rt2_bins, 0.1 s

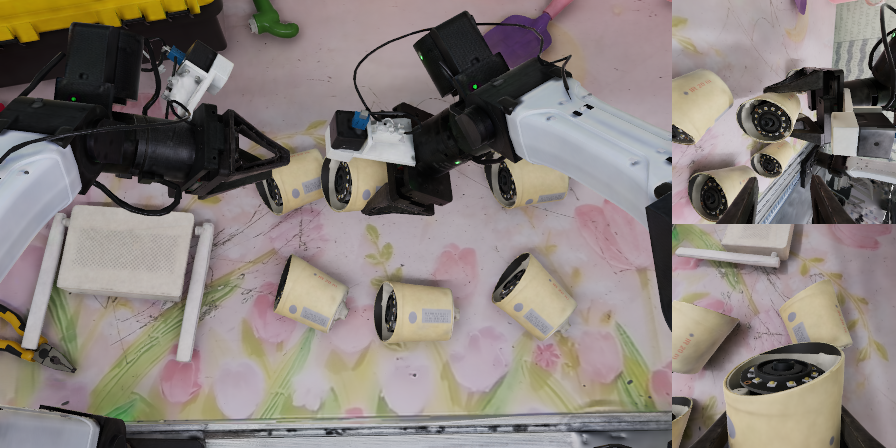R 315 27 82, -11 69 -72, 99 10 -5, 63. L 301 130 166, 12 -82 -57, -1 -57 82, 39. Camera -5 2 861, 33 8 -94, 3 -100 -7

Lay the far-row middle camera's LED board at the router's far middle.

0 128 130 129 130 128 128 196 128 128 128 128 128 127 149
